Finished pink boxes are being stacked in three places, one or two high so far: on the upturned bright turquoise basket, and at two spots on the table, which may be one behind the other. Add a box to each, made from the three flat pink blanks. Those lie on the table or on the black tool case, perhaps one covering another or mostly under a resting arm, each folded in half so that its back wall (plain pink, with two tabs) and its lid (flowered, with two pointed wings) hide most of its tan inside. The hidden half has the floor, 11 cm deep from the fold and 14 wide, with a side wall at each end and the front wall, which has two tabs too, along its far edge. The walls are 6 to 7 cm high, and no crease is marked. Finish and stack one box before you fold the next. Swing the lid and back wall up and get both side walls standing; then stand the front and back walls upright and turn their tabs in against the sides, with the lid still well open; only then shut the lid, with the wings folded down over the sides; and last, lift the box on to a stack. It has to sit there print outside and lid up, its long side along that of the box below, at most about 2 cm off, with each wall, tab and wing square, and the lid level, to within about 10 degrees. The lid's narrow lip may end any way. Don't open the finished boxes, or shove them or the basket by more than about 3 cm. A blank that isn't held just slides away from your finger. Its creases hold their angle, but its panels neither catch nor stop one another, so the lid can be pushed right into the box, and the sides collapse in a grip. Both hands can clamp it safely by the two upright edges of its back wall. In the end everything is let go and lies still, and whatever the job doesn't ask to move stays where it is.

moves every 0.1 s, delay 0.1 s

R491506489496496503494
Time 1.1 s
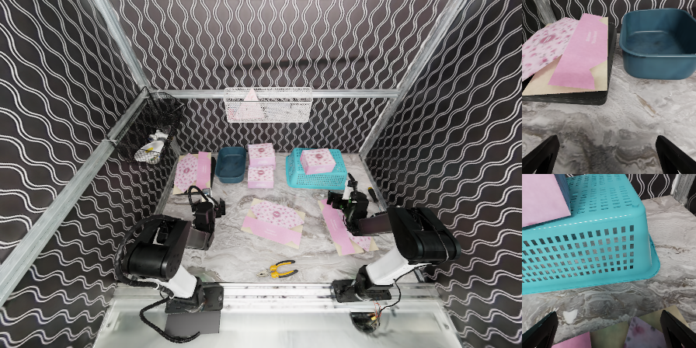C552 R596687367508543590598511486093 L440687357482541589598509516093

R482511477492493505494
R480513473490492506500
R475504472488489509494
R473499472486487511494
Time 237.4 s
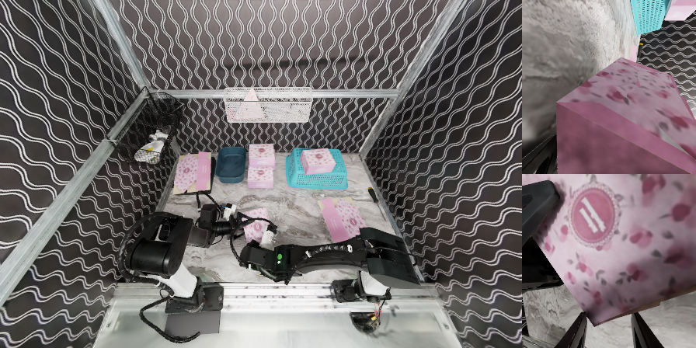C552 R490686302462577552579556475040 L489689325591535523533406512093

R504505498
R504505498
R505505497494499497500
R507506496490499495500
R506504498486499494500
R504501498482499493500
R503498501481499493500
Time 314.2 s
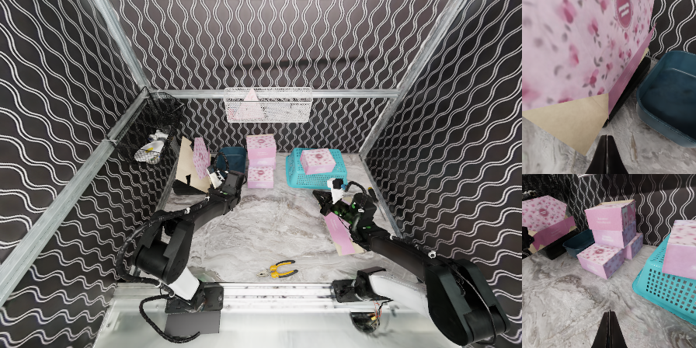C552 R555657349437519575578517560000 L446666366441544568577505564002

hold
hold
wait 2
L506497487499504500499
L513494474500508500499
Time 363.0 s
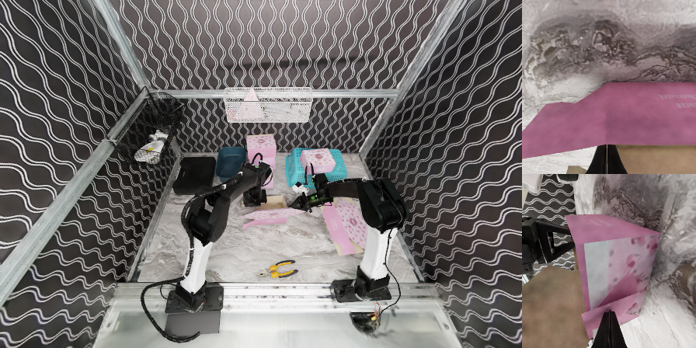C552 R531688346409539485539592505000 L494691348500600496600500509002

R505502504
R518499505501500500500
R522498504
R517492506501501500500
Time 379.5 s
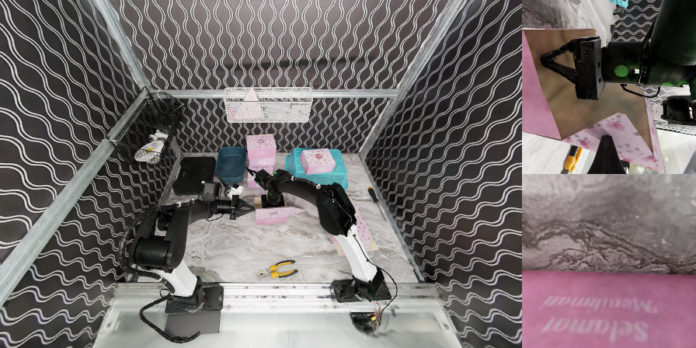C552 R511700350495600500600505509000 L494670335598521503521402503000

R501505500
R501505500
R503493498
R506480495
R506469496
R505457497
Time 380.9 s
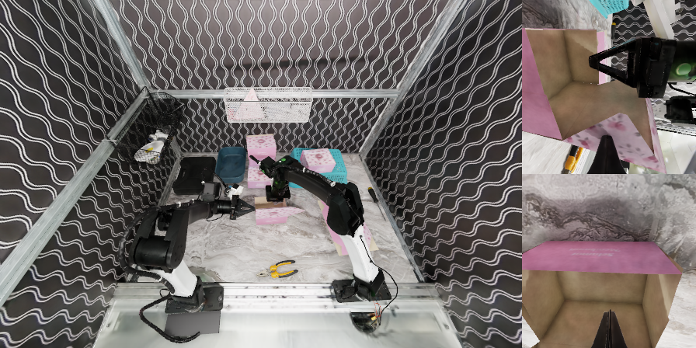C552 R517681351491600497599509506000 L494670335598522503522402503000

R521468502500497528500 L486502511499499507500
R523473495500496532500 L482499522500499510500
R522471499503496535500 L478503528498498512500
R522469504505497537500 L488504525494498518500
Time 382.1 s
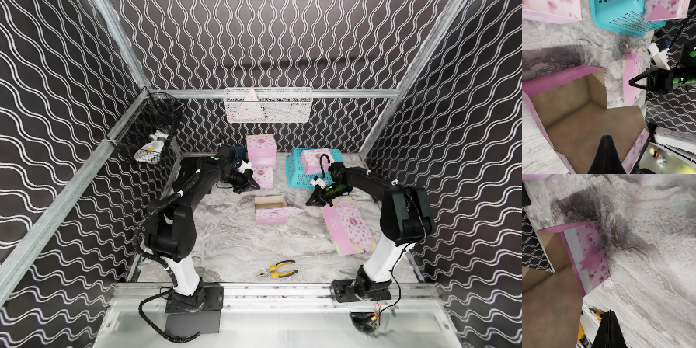C552 R552679346428569494569572489000 L501657352574567505567426499000

R502467467513501533500 L509527501491493531500
R497466474513501528500 L502526500492493526500
R495466472513501526500 L497530501493493524500
R495467470513502525500 L495532500493494523500
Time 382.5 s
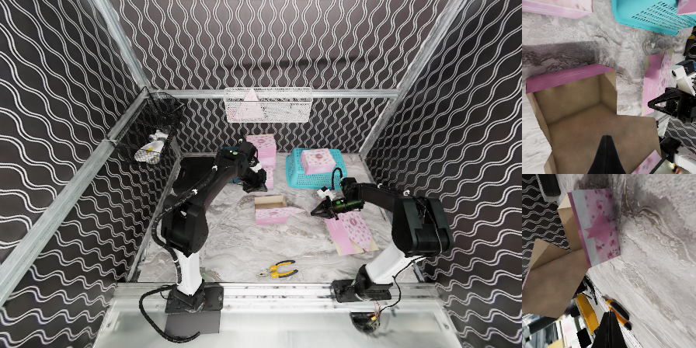C552 R554678334414551498551585488000 L507660352556583504583444502000

R498470464512503525500 L497533501494495523500
R483466478511502523500 L498533500494496523500
R469461496512501521500 L499533498495496523500
R457457509512500519500 L497532497495496523500
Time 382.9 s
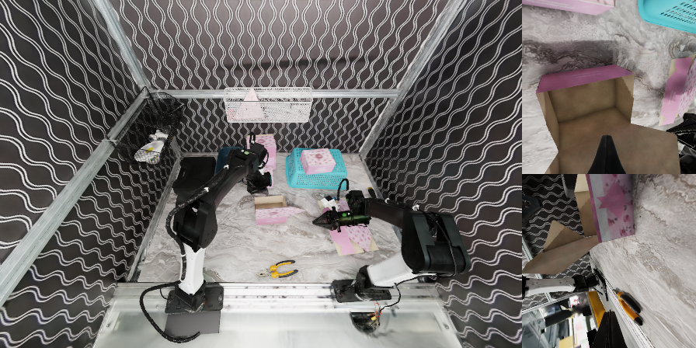C552 R553676324407538503537592488000 L509666352539592502592461505000

R466460512510500516500 L494526498496496518500
R481470506508500514500 L495535499496496519500
R493479497507500511500 L495545500496496520500
R498486486506498509500 L498553502496497522500
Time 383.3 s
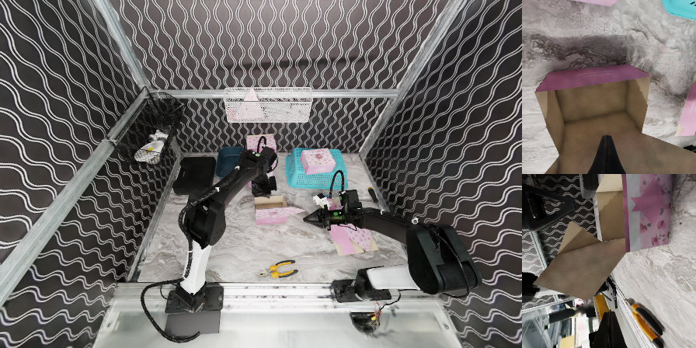C552 R544673325405530507530595491000 L510672351525597501597475506000

R499484488507497508500 L501558501496497518500
R498480494509496508500 L502557502497497514500
R497479496509496508500 L500548503499497509500
R497480496508496507500 L496546501500497507500
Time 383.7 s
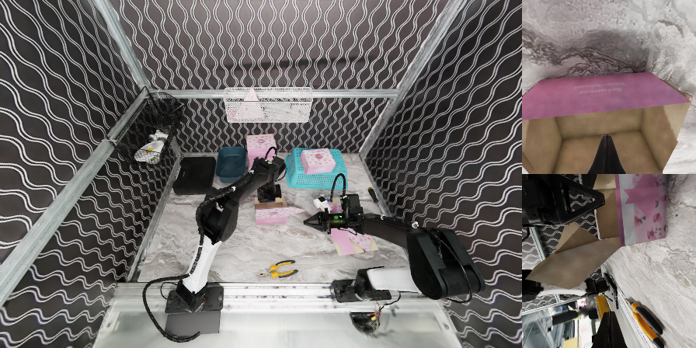C552 R544674323405529508528595489000 L512686350512599498599488507000

R498480495508496507500 L493548498499497506500
R498480495508496507500 L493545497499497505500
R498483496507496506500 L494539498500498504500
R498490507504497505500 L495530498500498504500
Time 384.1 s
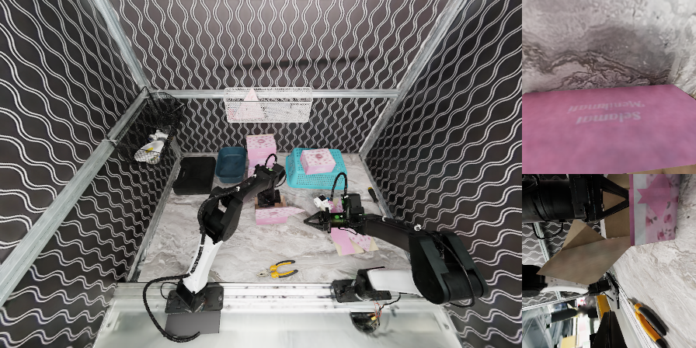C552 R544671323404526508526596494000 L512695349510599498599490508000

R497496518502498503500 L494523497500498504500
R500500522 L494517498500498504500
R503499522503498500500 L494514497499498505500
R504497520504496500500 L494511498499499505500
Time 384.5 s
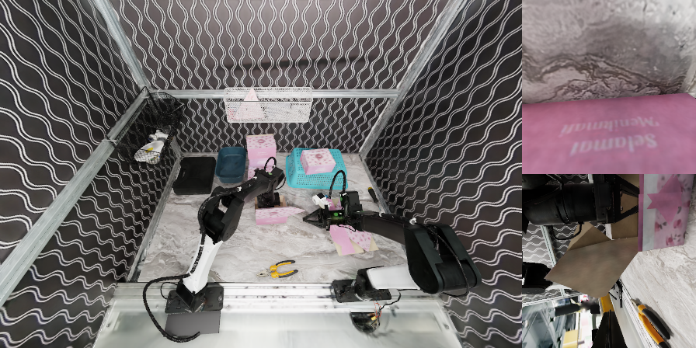C552 R543670326403523505523597495000 L511699349511599499599490508000

R504498520502494500500 L494511498499499505500
R499500520500493500500 L495511498499499504500
R497501519499493500500 L495510498499499504500
R491501517498493500500 L495510498499499504500
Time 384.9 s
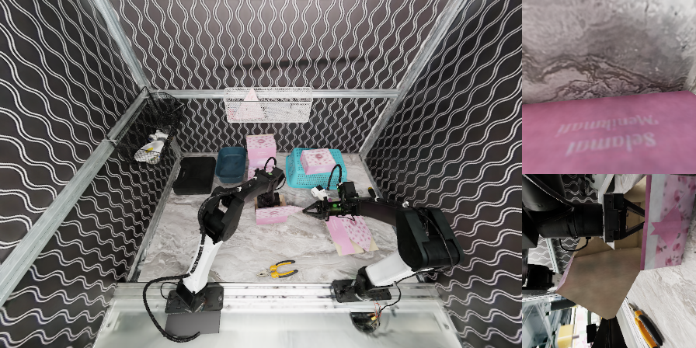C552 R543669334403523501523597500000 L511699349510600500599490508000

R487501518498493500500 L496510497499499504500
R482501515498491500500 L497509497498499503500
R478501511498490500500 L497507497
R483501505498493499500 L498505498
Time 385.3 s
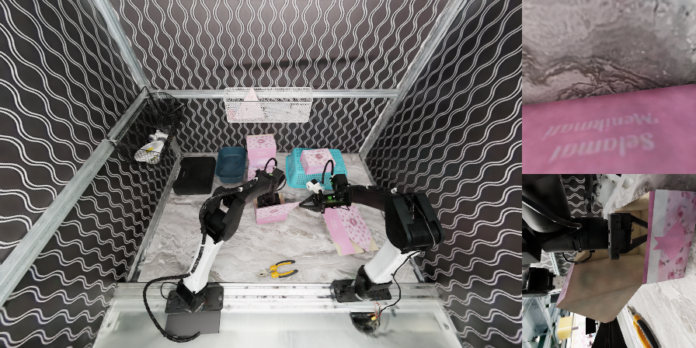C552 R540669341403523495523597502000 L511701349507600500599493509000

R485501502497495499500 L498505498
R486501502497497499500 L498504498
R485501505497498499500 L498504498
R486501507497498499500 L498504498
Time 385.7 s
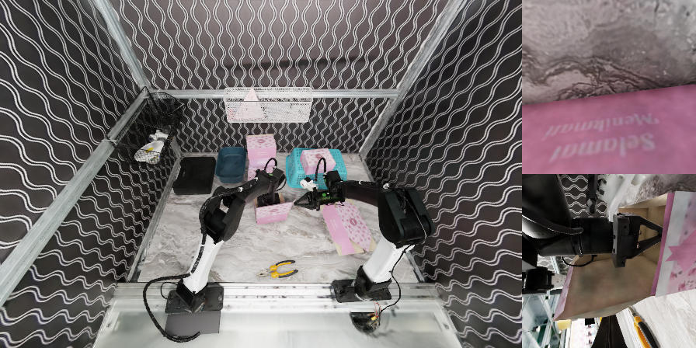C552 R535669342403522489522597503000 L511701349507600500599493509000

R490502507 L498504498
R491503506 L498504498
R491503502 L498504498
R491504500 L498504498
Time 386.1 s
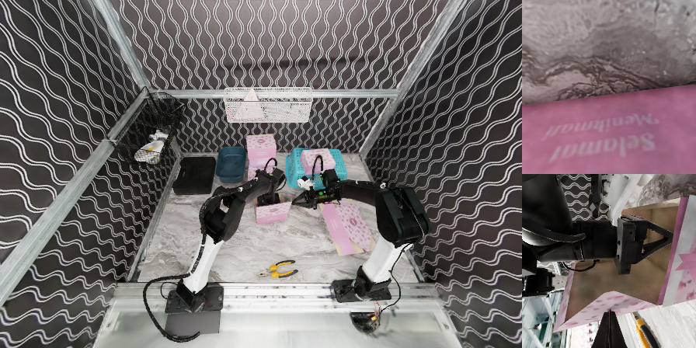C552 R532668343403522488522598503000 L511701349507600500599493509000

R493505497 L498504498
R496506494497501498500 L498504498
R497505495 L498504498
R498502497 L498504498
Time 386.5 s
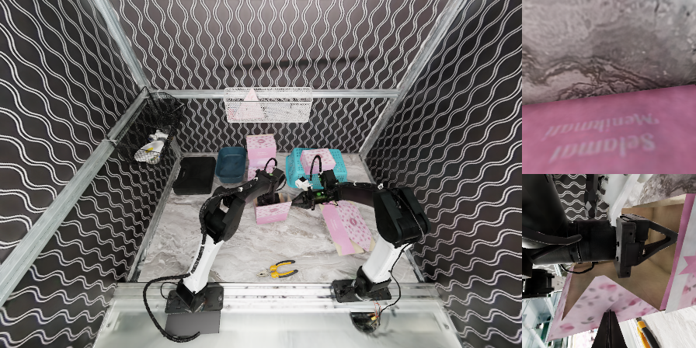C552 R531669342403522487522598501000 L511701349507600500599493509000

R498499500 L498504498
R498498501 L498504498
L498504498
L498504498
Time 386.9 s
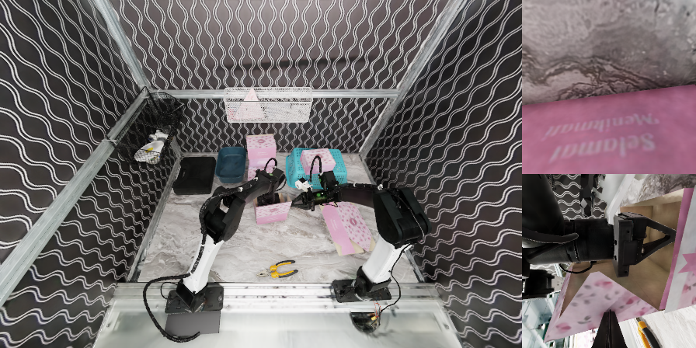C552 R530670342403521488521598501000 L511701349507600500599493509000

L498504498
L498504498
L498504498
L498504498
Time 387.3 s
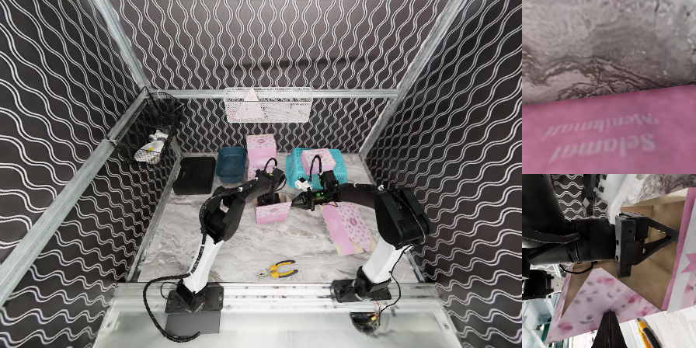C552 R530669342403522488522597501000 L511701349507600500599493509000

L498504498
L498504498
L498504498
L498504498
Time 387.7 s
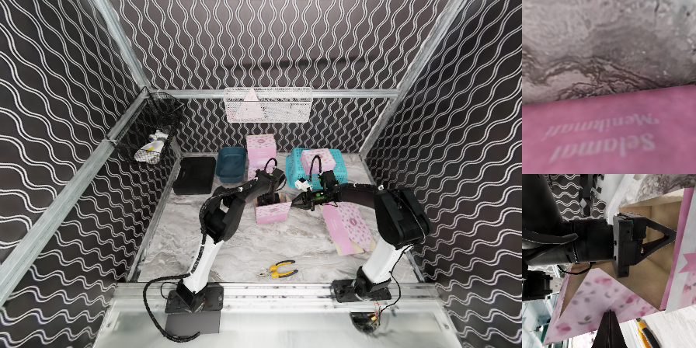C552 R530670342403523488523597501000 L511701349507600500599493509000

R503497505501498498500 L498504498
R505494509502496495500 L498504498
R505488522503494492500 L498504498
R506492527501493490500 L498504498
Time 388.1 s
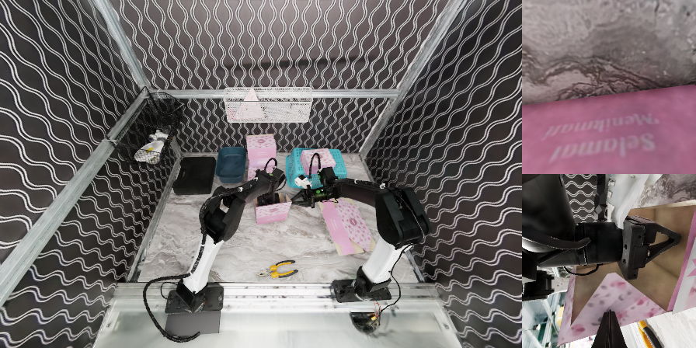C552 R530665344404525487525597505000 L511701349507600500599493509000

R504494520497495487500 L498504498
R502492510496497486500 L498504498
R491497500494499489500 L498504498
R482502501495500493500 L498504498
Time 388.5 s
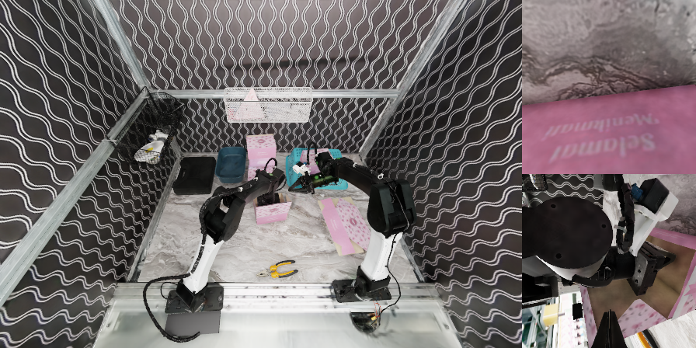C552 R529658353408535484534593511000 L511701349507600500599493509000

R482509499494500495500 L498504498
R490514500496501497500 L498504498
R499519502497502498500 L498504498
R502522502 L498504498
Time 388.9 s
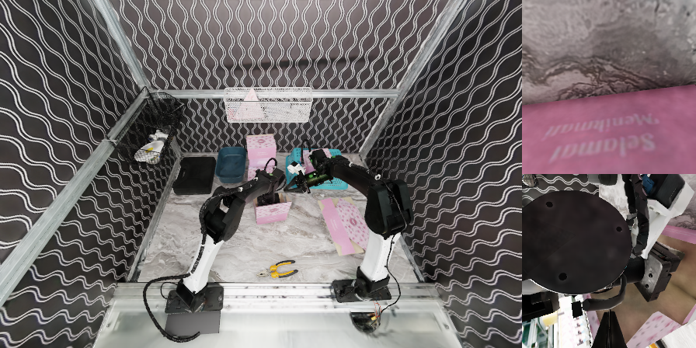C552 R524658352410539482538592509000 L511701349507600500599493509000

R503524501 L498504498
R502522503 L498504498
R502520504 L498504498
R502520505 L498504498
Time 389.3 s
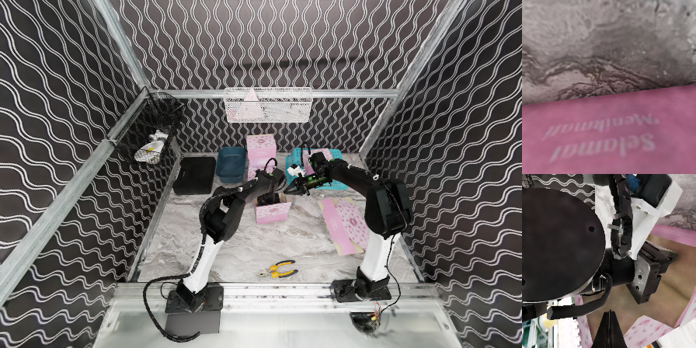C552 R524662352410539482539592508000 L511701349507600500599493509000

R502522505 L498504498
R502523506497501499500 L498504498
R502525506497500499500 L498504498
R502524505496500499500 L498504498
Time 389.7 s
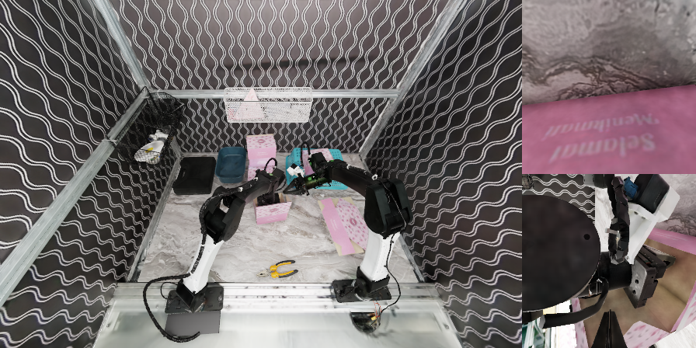C552 R524663353410539483538592509000 L511701349507600500599493509000

R502522504497500499500 L498504498
R502517504 L498504498
R503515504 L498504498
R503515504 L498504498
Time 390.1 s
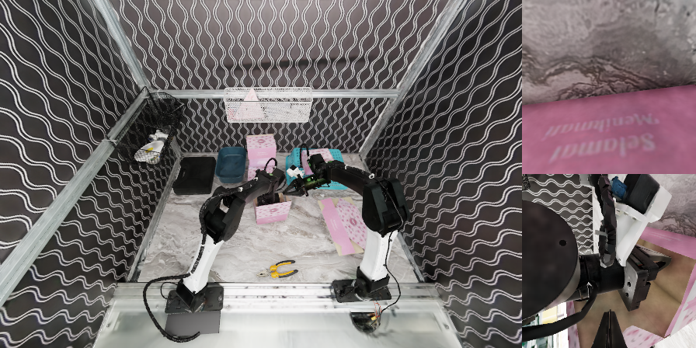C552 R524665353410540482539592507000 L511701349507600500599493509000

R502515504 L498504498
R502515503 L498504498
R502513502 L498504498
R502508501 L498504498
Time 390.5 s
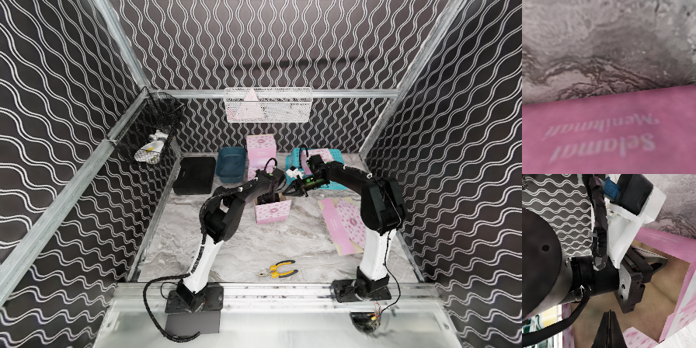C552 R524668353410540481539592507000 L511701349507600500599493509000

R501502500 L498504498
R501500500 L498504498
L498504498
L498504498
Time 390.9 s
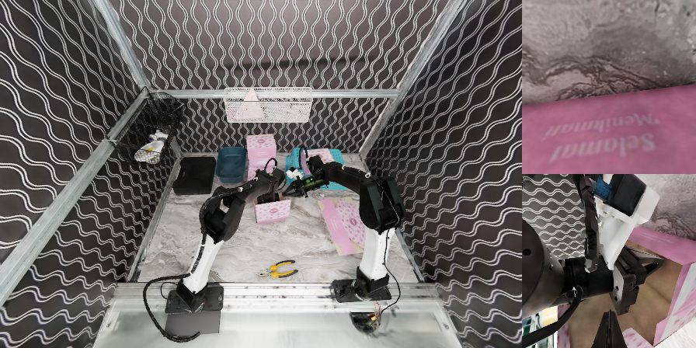C552 R524669353410540481539592507000 L511701349507600500599493509000

R507490504499508501500 L495492497499497501500
R514479508499515502500 L492480495499495501500
R522473501500522503500 L491468497499492501500
R525465496503525505500 L491456498499491501500
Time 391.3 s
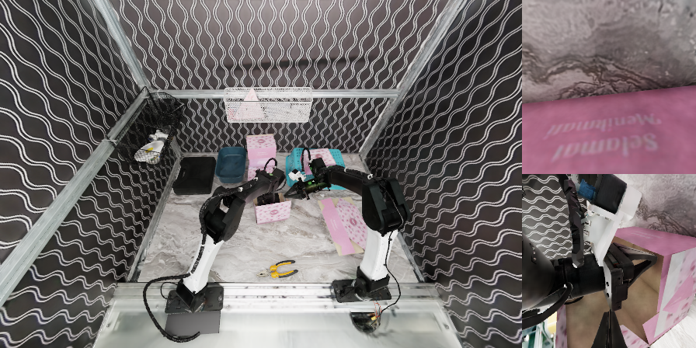C552 R528670352409540489540592498000 L510700348506600498599494512000

R519467493505523505500 L494442500501493498500
R513471496505521505500 L496433504504496496500
R509476498505519504500 L494429502504497495500
R505481501504514503500 L495437502504498495500
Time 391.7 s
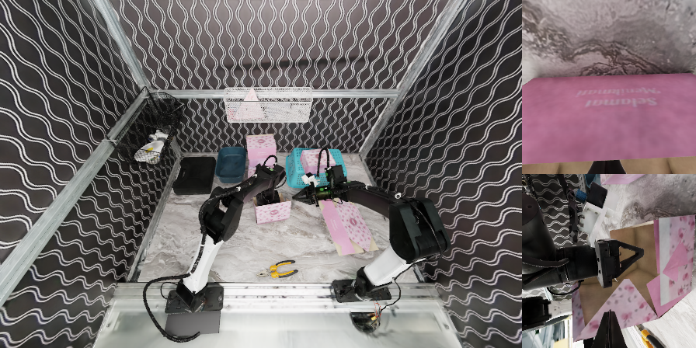C552 R534665346408537506537593492000 L509693348504600496599497517000

R505481499504514503500 L495435507505496492500
R505481496504515503500 L495434511505494490500
R507483488504517503500 L494430515506492489500
R505481493504514503500 L496440512505493490500
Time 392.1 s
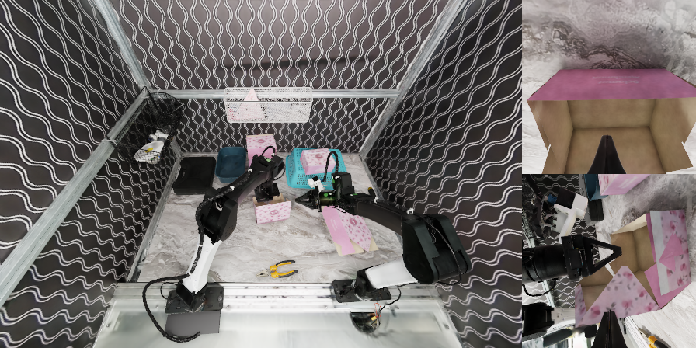C552 R537664342409537519535593487000 L508680351507600498598494520000

R505480492505516504500 L485453511505492489500
R505483488504518504500 L475465511504491487500
R506486485503517504500 L472468513505491487500
R499482495504518504500 L468462510509491485500
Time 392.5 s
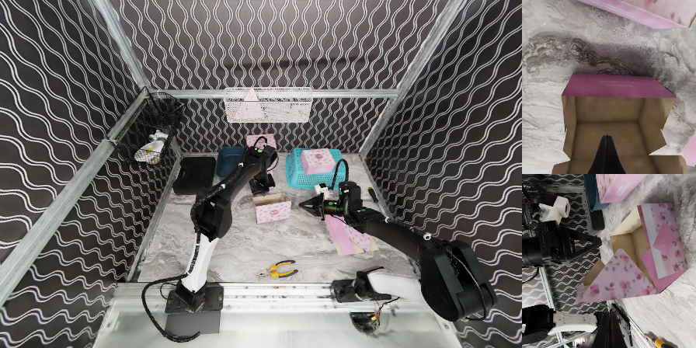C552 R539663336412536531532593483000 L502674355512599499595489529000

R493480506504518504500 L469459503512492484500
R489482509504519504500 L468460496513493484500
R493484510503517504500 L478461501514495485500
R491483511504518505500 L477463505515495485500
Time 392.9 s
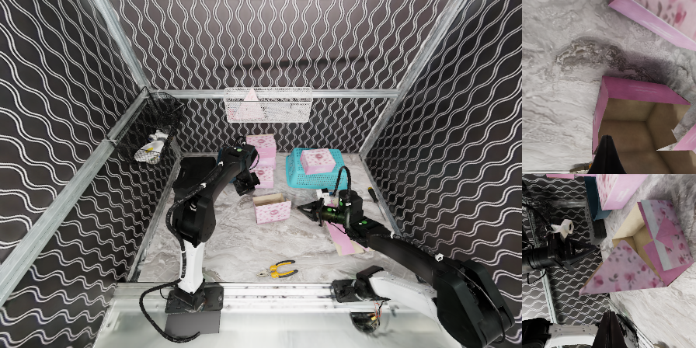C552 R537661333417536542530593480000 L489671354520598501589481541000

R488482511504519506500 L475466504515495485500
R483482509505520506500 L468468500514494485500
R490481510505518506500 L477467503513497488500
R490481512505520507500 L491472492514507490514
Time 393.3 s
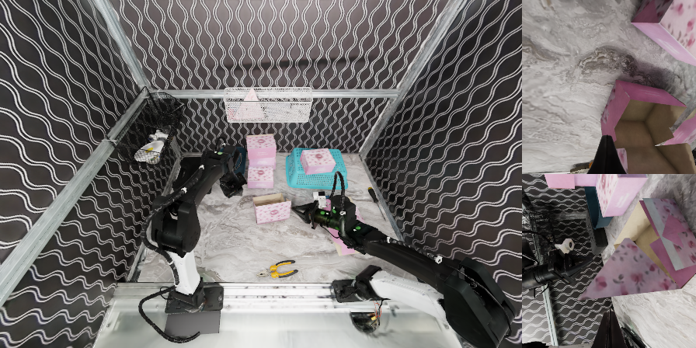C552 R531661333422536551528593477000 L477668353528596508582472550000

R487483511504523507500 L503480479514516491513
R483484507504521507500 L506485469512520492511
R482484508504524507500 L506484468513522492514
R483480512505527509500 L507483470515523492513
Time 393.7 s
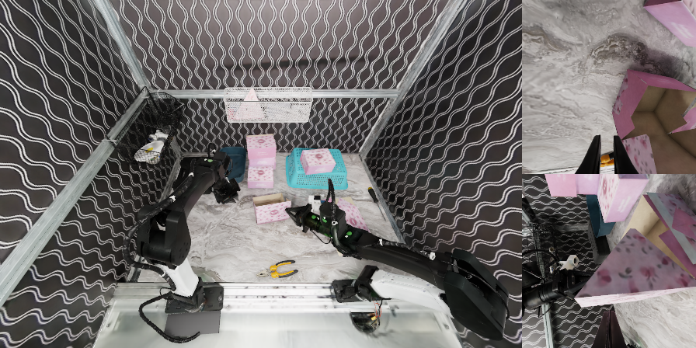C552 R524663332431537563525593473000 L474670343534594506586467540020

R483476512505525510500 L507485472514522493507
R482471516506521511500 L515482472514523493514
R482469518506516512500 L524480473515524492514
R482471516505511511500 L526480477514521492508
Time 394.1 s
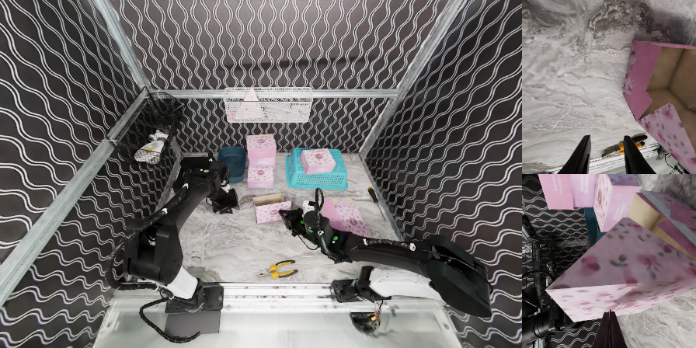C552 R518664332441537572523593471000 L475671333537593503590464524036

R486473517505508510500 L521486489512516493500
R490474520504506510500 L513494503511509493500
R492473522504505509500 L508504508510505494500
R493472523504504509500 L507511508508504494500
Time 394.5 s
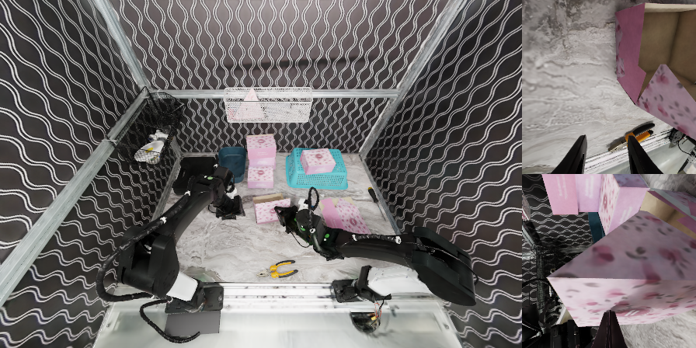C552 R515664336444535575520594471000 L479672327539592501591461511040

R494467518504503509500 L507512508508504494500
R494464512504501508500 L507511509508503494500
R494467507504501507500 L507503509509503494500
R492472509503501506500 L506494509509503494500
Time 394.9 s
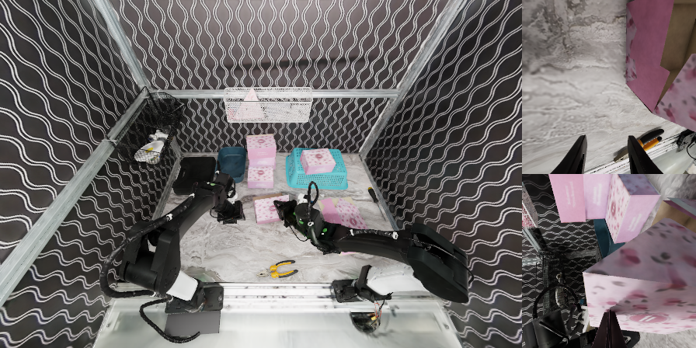C552 R514660341445533577517594472000 L479681327539592500591461510040

R491475511503501506500 L506488509509503494500
R490476513503501506500 L506487507508503495500
R490480513502501505500 L505487505507503495500
R490482511502500504500 L505487504507502495500
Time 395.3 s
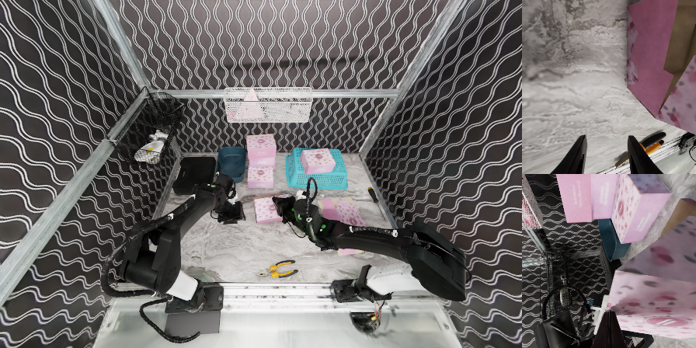C552 R512658343445532577516595472000 L479682327540592502591460509040

R490481511503500505500 L505487504507502495500
R491482510503501505500 L505487503507502495500
R491482510503501504500 L505486504507502495500
R492480509503501505500 L503487503506502496500
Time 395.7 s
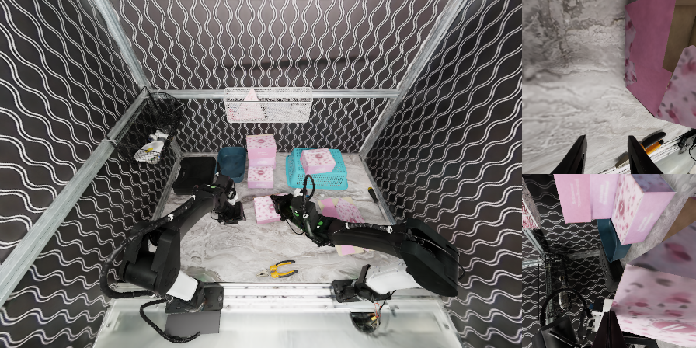C552 R510658345445533577516594471000 L480681327542591504591458508040

R494479507504501505500 L502491503504502497500
R496481505503501505500 L502492502503501498500
R496483504503501504500 L501493502503501498500
R496482504503501504500 L501493502503500498500
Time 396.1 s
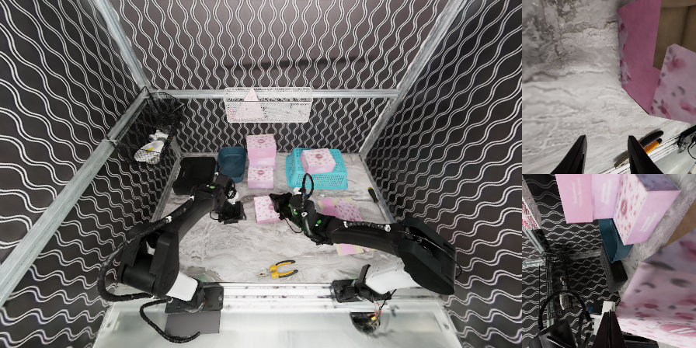C552 R510657346445532577516595472000 L480680328542590504590457506040

R496482504503501504500 L501493502503500498500
R497484504503501504500 L501494502
R499490502502501503500 L500497501
R500494501
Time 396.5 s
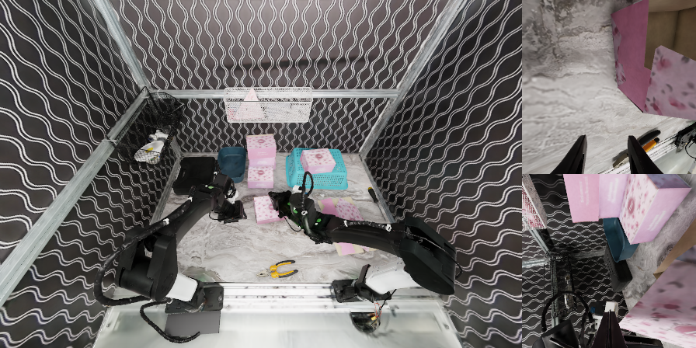C552 R509655347444530577514595473000 L480679328544590506589456505040

R500494501
R501495501
R501495501
R501496501
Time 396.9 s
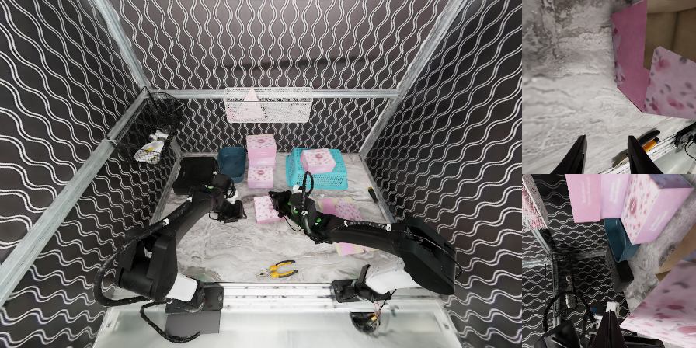C552 R509654347444529578513596474000 L480678328544589507589455505040

R500497500
R500498500
hold
hold
